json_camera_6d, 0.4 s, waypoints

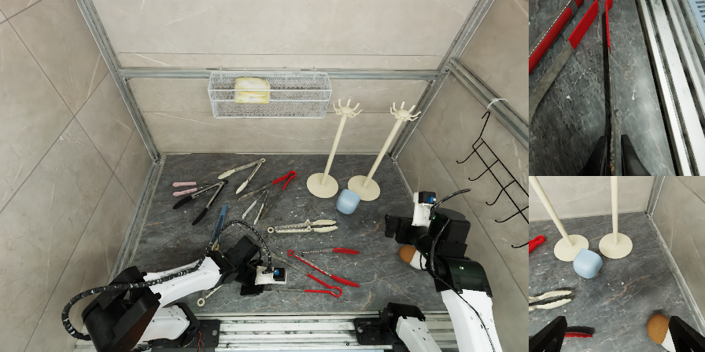R 412 128 733, 10 -28 95, 99 11 -8, 94. L 13 351 798, 62 55 56, -11 77 -63, 14. Camera 886, 1 -64 -77
{"right": {"position": [0.412, 0.128, 0.733], "rotation": [0.081, -0.955, -0.287, 0.991, 0.107, -0.075], "gripper": 0.094}, "left": {"position": [0.013, 0.351, 0.798], "rotation": [0.779, -0.329, -0.534, -0.110, 0.766, -0.633], "gripper": 0.014}}

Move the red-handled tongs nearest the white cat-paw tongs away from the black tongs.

{"right": {"position": [0.412, 0.128, 0.733], "rotation": [0.081, -0.955, -0.287, 0.991, 0.107, -0.075], "gripper": 0.094}, "left": {"position": [0.013, 0.337, 0.779], "rotation": [0.765, -0.337, -0.549, -0.122, 0.761, -0.637], "gripper": 0.014}}
